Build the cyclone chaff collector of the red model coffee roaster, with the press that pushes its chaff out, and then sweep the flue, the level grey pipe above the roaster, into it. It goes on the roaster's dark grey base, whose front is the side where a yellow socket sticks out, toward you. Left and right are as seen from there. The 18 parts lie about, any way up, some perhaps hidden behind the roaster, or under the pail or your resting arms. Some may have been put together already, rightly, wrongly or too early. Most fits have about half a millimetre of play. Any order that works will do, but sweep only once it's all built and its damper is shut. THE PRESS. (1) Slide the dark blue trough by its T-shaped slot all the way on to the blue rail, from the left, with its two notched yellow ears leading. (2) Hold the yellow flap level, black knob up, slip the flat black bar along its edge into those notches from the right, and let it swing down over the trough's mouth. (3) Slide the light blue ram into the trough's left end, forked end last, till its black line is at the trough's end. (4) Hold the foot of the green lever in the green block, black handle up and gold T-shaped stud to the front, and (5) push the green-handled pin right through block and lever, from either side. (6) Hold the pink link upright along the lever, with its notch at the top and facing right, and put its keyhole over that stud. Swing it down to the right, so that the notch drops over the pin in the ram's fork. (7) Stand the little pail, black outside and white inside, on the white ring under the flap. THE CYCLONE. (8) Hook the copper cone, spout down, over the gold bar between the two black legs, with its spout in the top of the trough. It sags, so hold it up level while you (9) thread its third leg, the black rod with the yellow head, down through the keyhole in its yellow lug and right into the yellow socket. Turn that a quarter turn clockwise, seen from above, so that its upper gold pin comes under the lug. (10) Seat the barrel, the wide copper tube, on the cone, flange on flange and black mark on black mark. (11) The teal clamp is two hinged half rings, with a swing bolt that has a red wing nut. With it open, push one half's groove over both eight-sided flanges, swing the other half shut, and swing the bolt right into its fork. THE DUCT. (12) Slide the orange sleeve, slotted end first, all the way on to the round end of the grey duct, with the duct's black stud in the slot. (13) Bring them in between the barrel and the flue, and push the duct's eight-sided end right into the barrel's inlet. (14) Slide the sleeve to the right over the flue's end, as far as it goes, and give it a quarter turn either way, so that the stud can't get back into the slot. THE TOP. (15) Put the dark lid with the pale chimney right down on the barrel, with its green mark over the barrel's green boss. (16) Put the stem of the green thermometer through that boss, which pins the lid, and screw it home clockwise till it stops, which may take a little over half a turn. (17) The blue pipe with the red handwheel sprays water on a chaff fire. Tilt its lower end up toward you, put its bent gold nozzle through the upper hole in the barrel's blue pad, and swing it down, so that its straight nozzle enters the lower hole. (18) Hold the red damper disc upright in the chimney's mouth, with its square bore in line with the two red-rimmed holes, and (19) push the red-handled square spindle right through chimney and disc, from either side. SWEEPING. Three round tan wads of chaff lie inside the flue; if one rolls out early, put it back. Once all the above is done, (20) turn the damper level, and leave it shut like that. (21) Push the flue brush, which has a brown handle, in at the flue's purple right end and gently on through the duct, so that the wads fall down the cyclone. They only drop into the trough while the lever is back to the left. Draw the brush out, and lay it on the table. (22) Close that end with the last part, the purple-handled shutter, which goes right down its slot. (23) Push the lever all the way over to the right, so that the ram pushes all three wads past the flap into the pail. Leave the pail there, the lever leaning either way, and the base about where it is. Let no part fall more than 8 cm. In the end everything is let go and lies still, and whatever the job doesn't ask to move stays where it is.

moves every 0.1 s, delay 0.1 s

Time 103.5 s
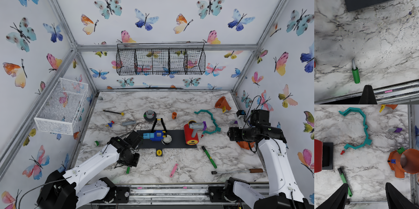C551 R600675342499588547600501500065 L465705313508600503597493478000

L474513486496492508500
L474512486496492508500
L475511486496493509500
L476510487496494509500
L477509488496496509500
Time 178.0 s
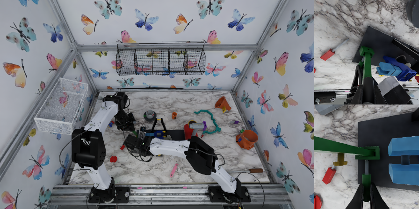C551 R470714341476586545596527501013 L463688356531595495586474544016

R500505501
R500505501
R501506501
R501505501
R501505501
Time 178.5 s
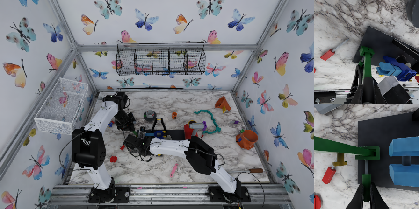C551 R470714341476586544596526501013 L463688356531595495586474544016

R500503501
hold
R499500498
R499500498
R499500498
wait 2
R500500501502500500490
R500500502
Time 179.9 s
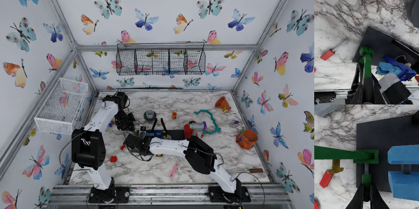C551 R470715343477586546597526501013 L463688356531595495586474544016

R499501505
R499501507
R499501508
R499501509
R499501511
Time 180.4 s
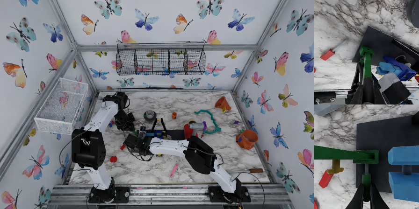C551 R470715343477586546597525501013 L463688356531595495586474544016

R499501511
R499501512
R499501513
R499501514
R500500500500500500490
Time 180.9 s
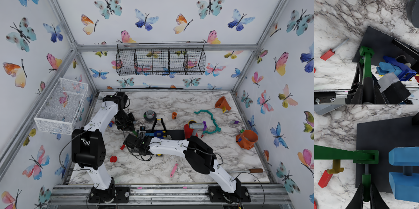C551 R470715343477586546597524502013 L463688356531595495586474544016

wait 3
L500502500
L500503500501501501490
L500503500
L500503499
L500503498
L500503498
L500503498
L499503499
L499503499
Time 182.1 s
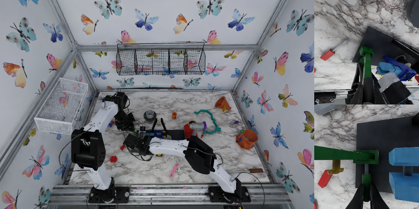C551 R470715343478586546597524502013 L463688355531595496586474544016

L500502499
L501502499
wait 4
R500501501
R501501503
R501501504
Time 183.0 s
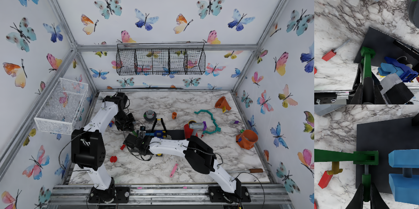C551 R470715343477586546597524502013 L462689355530595496586475544016

R500501504
R501501504500500499490
R500500506
R500500506
R500501508500501499490
R500501509
R500501510
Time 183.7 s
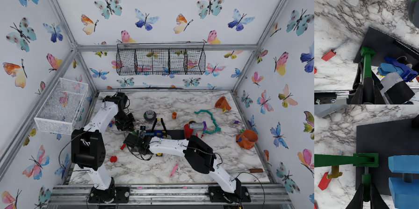C551 R470715344478586546597524502013 L463689355530595496586475543016

R500500500
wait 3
L500499500
L500498500499501501490
hold
L500498501
L500498501
L500498501
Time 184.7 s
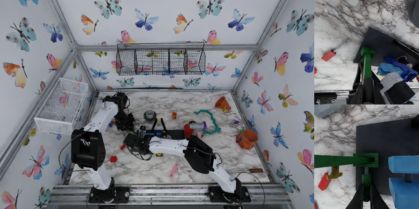C551 R470715344478586546597524501013 L463688355530595496587475543016

L500499501
hold
R501500498
R501500498
R501500498
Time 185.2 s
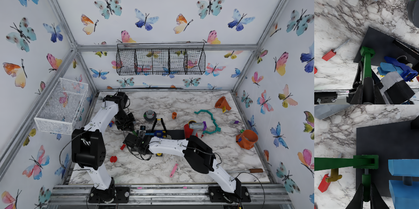C551 R470715344478585547597524501013 L463688356530595495587475543016

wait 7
R501500500
R501501502
R500500503
R500500505
R500501506
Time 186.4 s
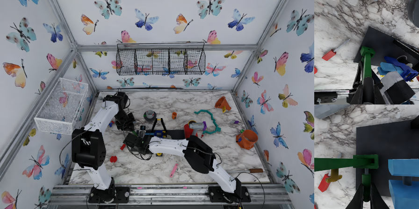C551 R470715344478586546597524501013 L463688355529595495587475543016

R500501507
R500501508
R500501509
R500501510
R500501511
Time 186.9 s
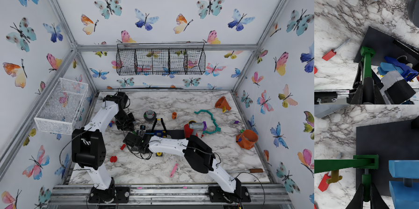C551 R470715344478587545597524501013 L463688355529595495587475543016

R500501512
R499501513
R500501512
R499501512
R499501511
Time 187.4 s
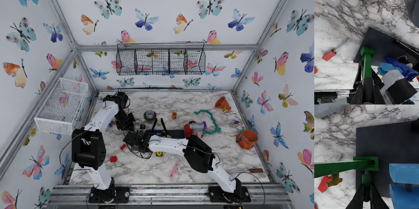C551 R470715345479587545597523501013 L463688356529595495587475543016

R499501511
R499501510
R499501510
R499501510
R499501508
R499501507
R499501506
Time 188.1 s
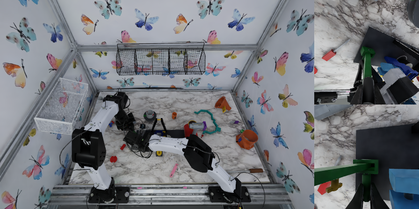C551 R470715346479587545597523501013 L463688356529595495587475543016

R499501504
R500500500500500500490
R500500500
hold
hold
R500500500500500500514 L500499500500500500514
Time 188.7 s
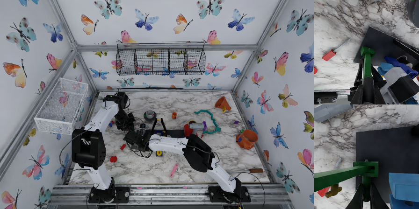C551 R470715347478586545597524501013 L463688356529595495587475543016

R500500500500500500509 L500499500500500500514
R500500500500500500507 L501500500500500500511
R499496495 L501501500
R497496491
R497496491
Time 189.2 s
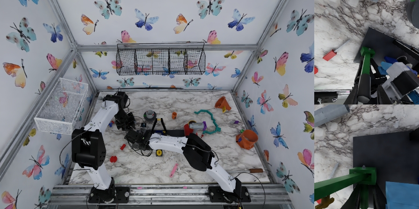C551 R471716350479586546597524499022 L463688356529596496587476543029

R498496492
R499496493
R499496494
R499496495
R500496497
R500496499
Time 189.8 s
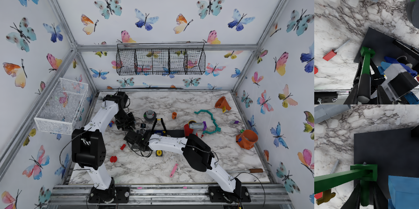C551 R470716348479586546597523500022 L463688356529596496587476543029

R500496499
R500496499
R500496499
R500496499
R500496499
R500496499
R499496500
R499496501
R498496501
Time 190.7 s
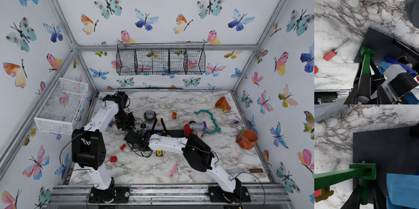C551 R471716348480587546597522500022 L463688356529596496587476543029

R498496501
R498497501
R499499501
hold
hold
R503491493500500500510
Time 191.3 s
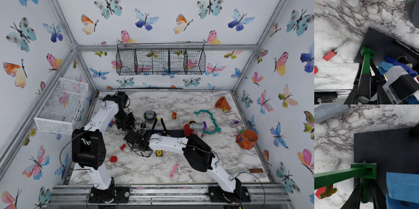C551 R471715348480587546597523500022 L463688356529596495587476543029

R507482485499500499510
R509482482498499498506
R511489482497499496500
R524501479493502493500 L496493495497499500500
R537510474489506490500 L493486490495499500500
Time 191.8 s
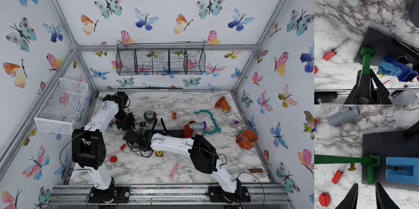C551 R471706344476586545597526502031 L463688356529596495587476543029

R543510471487507490500 L490480487494499501500
R543504468486509492500 L490477493497500501500
R542500467486510493500 L489478498500500501500
R543500466485512494500 L489480501501500502500
R534504473488509494500 L491485501
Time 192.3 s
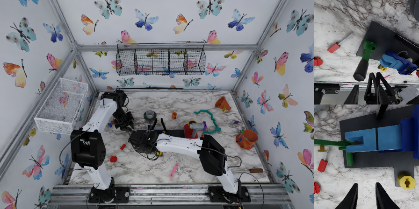C551 R483703335485592535598519490031 L461683353529595491587478544029

R536507472487510494500 L485478499507503504500
R538509470486511495500 L478471497512505506500
R540510469486512495500 L475465497515506507500
R541509468486513495500 L473458497520507507500
R541511468486514496500 L474457498522508508500
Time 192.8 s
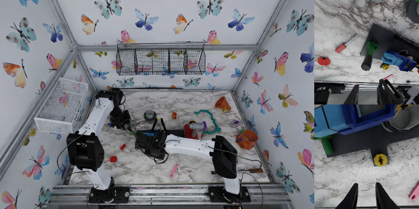C551 R496701324489597522595516474031 L456676353525597499590477537029

R539514470487513495500 L476463499521507508500
R541517471486513495500 L477468500520507509500
R541519472487513495500 L476473500520507509500
R542521473487513494500 L477477502520506510500
R541521473488513494500 L478480503519505509500
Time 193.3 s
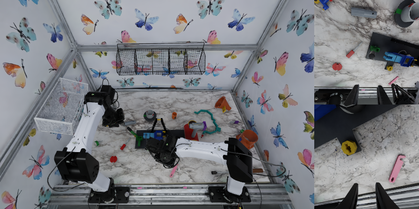C551 R509703315493599511591511460031 L450667351520597515594477526029

R540522475488513494500 L480480505519505509500
R534520480490511494500 L483483506516504507500
R522515488493508495500 L478489500518505510500
R512510495496505497500 L473494495521506513500
R509509497497503497500 L472503487521507515500
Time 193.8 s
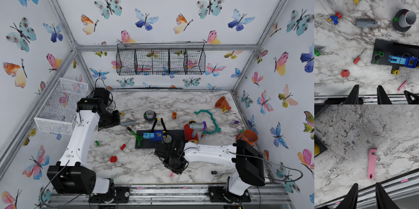C551 R519707307496600501586504450031 L444666348514595529597481515029

R510509498497502496500 L474503489520507515500
R510510498498502495500 L478504494518506514500
R510510498498502495500 L481502501515505511500
R509509498498502495500 L484500503512503510500
R508508498498501496500 L487497504511502508500
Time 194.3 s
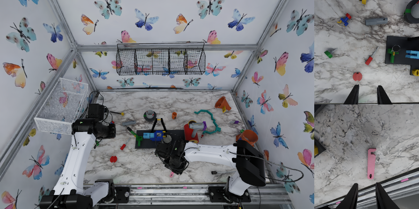C551 R520708307497600500585503448031 L439673341506592539599491506029

R505506499498501497500 L489497503510502507500
R505506498499500497500 L489496502509501506500
R503504498 L489495502509500506500
R502502498 L490495502508500506500
L490495502508500505500
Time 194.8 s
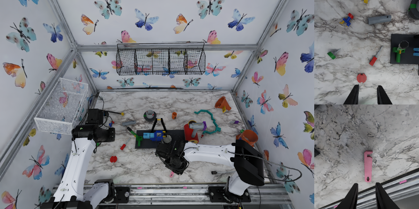C551 R521709307499600499585501447031 L437675339504591541600495503029

L490495502508500505500
L491493504508500505500
L492491505508499504500
L493489507507499504500
L493489507507499503500
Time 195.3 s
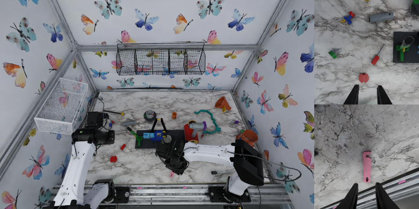C551 R521709307500600499585500447031 L436677338502591542600497502029

L494490506507499503500
L494490506507499503500
L495491505506499503500
L496494504504499502500
L497497503
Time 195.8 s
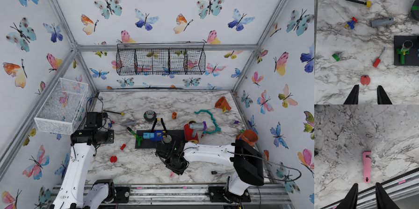C551 R521709307500600499585500447031 L435675339500588547600499502029

L498499502
hold
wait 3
R497502502500500502500
R495504502501500503500
R493506503501500504500
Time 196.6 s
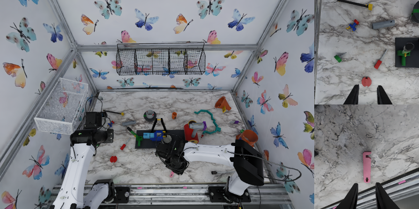C551 R521709307500600499585500447031 L435675339499588548600500503029

R493506503501500504500
R496509502501500504500
R498510501501500503500
R499510501
R498509501
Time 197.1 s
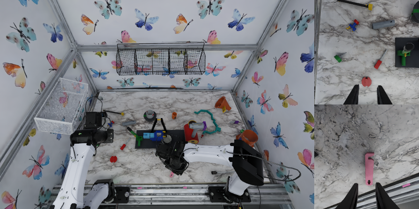C551 R521712307497600500585502447031 L435675339499588548600500503029

R498509501
R499511500
R499511500
R499511500
R499511500500500501500
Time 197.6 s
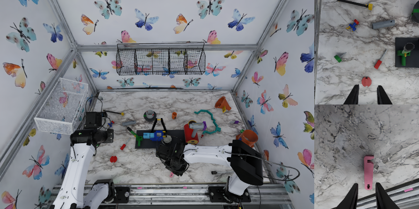C551 R521714307497600500585503447031 L435675339499588548600500503029

R499512500
R499511500
R500510499500500500500
R500509499
R500507500
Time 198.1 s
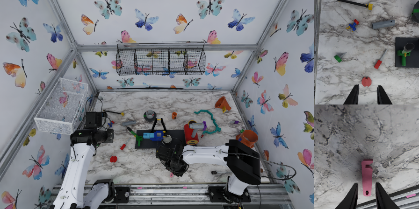C551 R522718307498600500585502447031 L435675339499588548600500503029

R500505500
R499504500
R499503500
R500503500
R500503500
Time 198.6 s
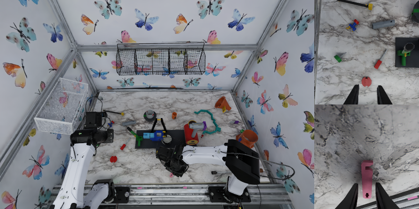C551 R522719307498600500585502447031 L435675340499588548600500503029

hold
hold
hold
R500500499499500500476
R501500499499500499476
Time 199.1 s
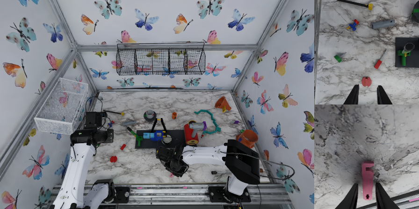C551 R521719307497600500585503447025 L435675340499588548600500503029

R501500499499500500489
R501500499499500500494
R501500499499500499494
R501500499499500499493
hold
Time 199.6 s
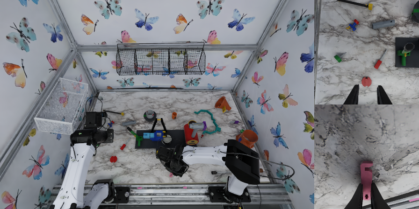C551 R521719307497600500585503447015 L435675340499588548600500503029

hold
hold
hold
L493495508508497501500
L486491517515495502500
L482488523521493503500
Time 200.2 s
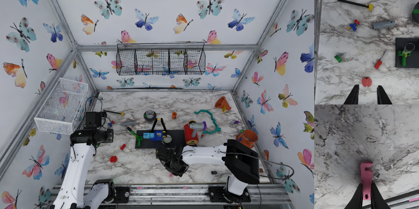C551 R521719307497600500585502447015 L434674340498587550600500504029

L482488525523493504500
L478495520522491504500
L473501515522489504500
L474506508518488503500
L478505506516490502500
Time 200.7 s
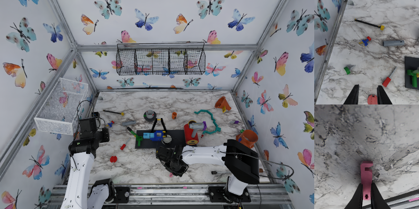C551 R521719307498600500585502447015 L425675345488574566599502516029

L484501507513492501500
L487501506511494501500
L490501506509495501500
L491502505509495501500
L491501505509495500500
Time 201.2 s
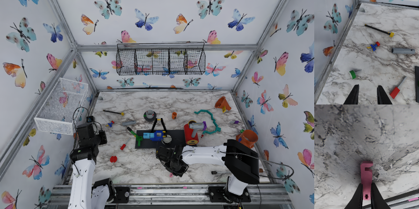C551 R522719307498600500585502447015 L420678345481567572597501525029

L492500505509496500500
L493500504507496500500
L496501503505498500500
R506488498499500498490 L498501502504498500500
R513476495498500494490 L499501502504499500500
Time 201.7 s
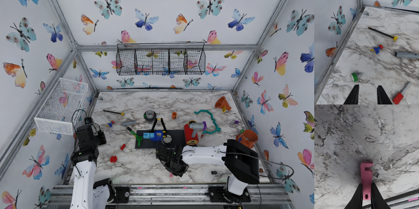C551 R522719306498600499585501447015 L417679345478564574596500529029

R503471501502499499490 L500501502503499500500
R488468510507499506490 L500500502503499500500
R476472518514494512490 L500500502503499500500
R469476523519489514490 L500500502503499500500
R465479525523484514490
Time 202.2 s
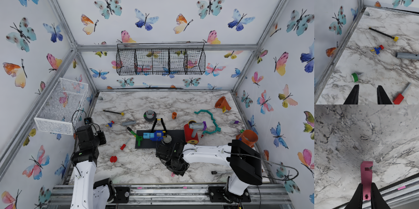C551 R523713306501600500586499449015 L417679345477563574596500530029

R462479527526482515490
R461476528527481515490
R461474529528480515490
R463474529529481514490
R464474528530482513490
